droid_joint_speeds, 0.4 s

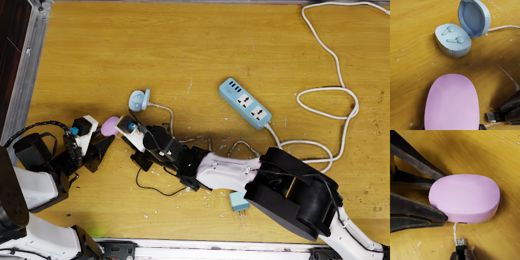R joints 61 140 83 29 -1 5, 287 245 13, 39 79 -47, 87 -49 -10, 8. L joints 28 101 15 41 55 39, 298 307 20, 74 -53 -42, -58 -81 1, 37. Camera 49 59 793, 33 2 -95, 3 -100 -1

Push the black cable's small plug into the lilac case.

[0.00, 0.01, 0.01, 0.00, 0.00, 0.00, 0.99, 0.00, 0.00, 0.00, 0.00, 0.00, 0.00, 0.68]
